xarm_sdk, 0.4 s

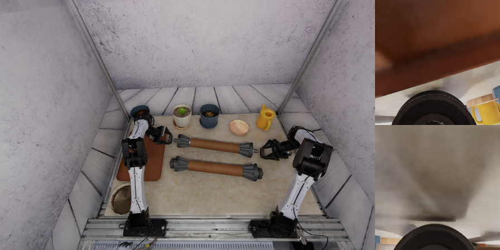R 391 -370 41, 12 66 -74, -99 14 -5, 63. L 500 229 54, 7 -69 -72, 95 -17 26, 62. Camera -123 50 924, 65 5 -76, 1 -100 -5
right.set_servo_cartesian([390.8, -370.5, 40.5, -176.5, 41.8, -95.5])
right.set_gripper_position(613)
left.set_servo_cartesian([499.6, 229.1, 54.4, 160.6, 39.9, 67.3])
left.set_gripper_position(607)

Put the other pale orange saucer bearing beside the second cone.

right.set_servo_cartesian([388.6, -361.5, 53.4, -179.7, 45.7, -99.5])
right.set_gripper_position(218)
left.set_gripper_position(207)
